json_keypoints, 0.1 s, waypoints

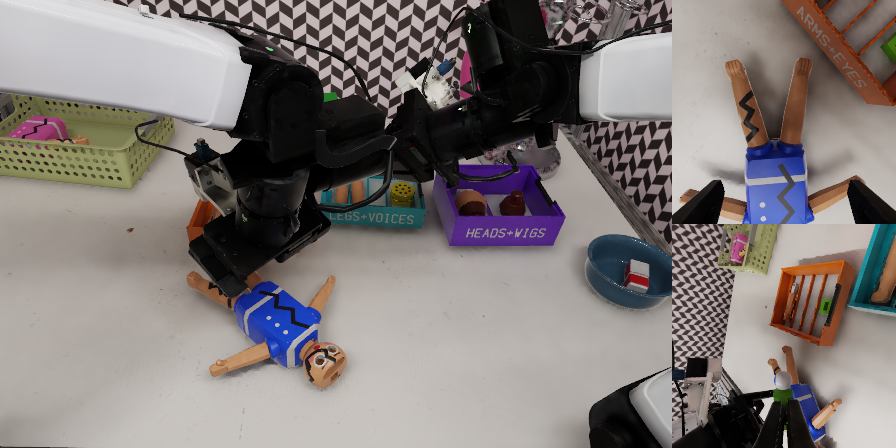R 302 -87 180, 30 77 -56, 20 -63 -75, 5. L 222 36 96, 29 17 -94, 68 -73 8, 81. Camera -157 -24 480, 76 -5 -65, -4 -100 3
{"right": {"points": [265.7, -179.4, 246.6, 299.8, -79.1, 188.9, 304.8, -94.6, 170.2]}, "left": {"points": [186.4, 16.2, 208.8, 256.0, -0.6, 100.0, 187.5, 73.5, 91.9]}}

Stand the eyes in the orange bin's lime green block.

{"right": {"points": [268.8, -181.0, 239.4, 307.5, -73.8, 200.5, 315.7, -84.1, 185.4]}, "left": {"points": [205.5, 40.7, 230.7, 266.6, -7.1, 125.9, 204.3, 70.3, 103.8]}}
